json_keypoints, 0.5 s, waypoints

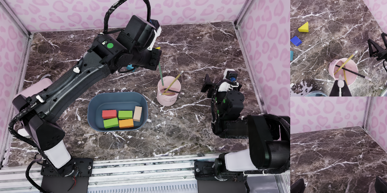R 369 -310 110, 98 -4 -21, -5 -100 -5, 94. L 350 -36 266, 42 -50 -76, -46 -84 30, 5. Camera -47 -10 851, 40 1 -92, 3 -100 0
{"right": {"points": [251.4, -305.7, 135.5, 371.4, -253.5, 112.7, 365.7, -367.3, 107.2]}, "left": {"points": [300.5, 24.4, 357.0, 344.6, -46.2, 269.6, 356.2, -24.9, 262.0]}}

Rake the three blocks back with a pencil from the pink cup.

{"right": {"points": [251.5, -305.7, 135.7, 371.5, -253.5, 112.9, 365.8, -367.3, 107.4]}, "left": {"points": [283.8, 10.3, 299.4, 333.7, -60.3, 215.6, 343.0, -43.7, 209.5]}}
